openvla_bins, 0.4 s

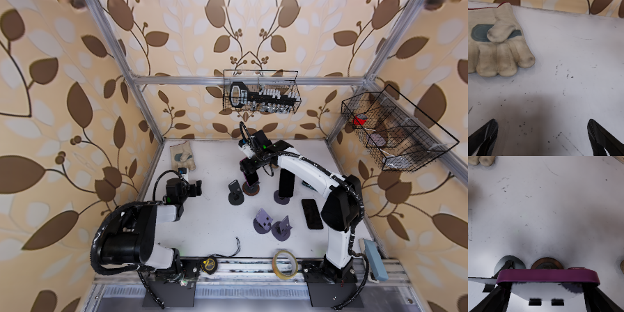R 67 44 787, -35 26 90, 76 -48 43, 71. L -221 138 846, 11 -30 95, 99 -4 -13, 93. Camera 802, 0 -64 -77

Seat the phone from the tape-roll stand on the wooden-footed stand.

129 129 128 128 128 128 84 128 128 128 128 128 128 255
